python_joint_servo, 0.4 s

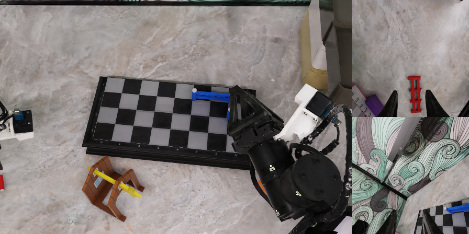R joints 42 75 15 66 22 52, 303 -109 231, 93 35 10, 28 -52 -80, 34. L joints 13 87 60 -63 9 85, 250 332 100, 4 -16 -99, -96 -29 1, 36. Camera -24 -11 731, 50 1 -87, 1 -100 -1
right.servo_j([0.738, 1.317, 0.267, 1.150, 0.391, 0.909])
right.gripper.move(0.034)
left.servo_j([0.221, 1.510, 1.044, -1.106, 0.158, 1.489])
left.gripper.move(0.036)

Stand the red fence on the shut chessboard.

left.servo_j([0.571, 1.536, 0.905, -0.950, 0.010, 1.811])
left.gripper.move(0.041)
